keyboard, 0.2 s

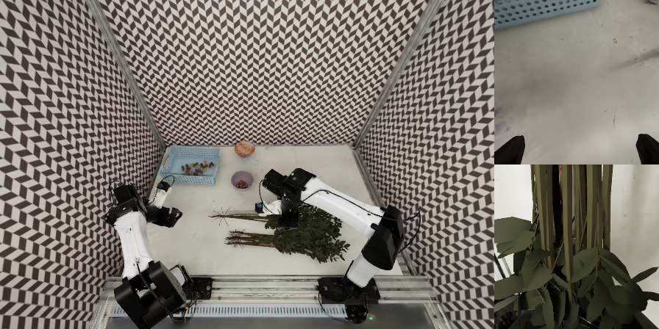R 130 725 319, 0 100 -1, 7 1 100, 72. L -323 725 355, 20 84 50, 95 -3 -33, 94. Camera 888, -2 78 63, 100 2 0

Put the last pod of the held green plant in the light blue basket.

R> d1 f1 s9 l1 x4
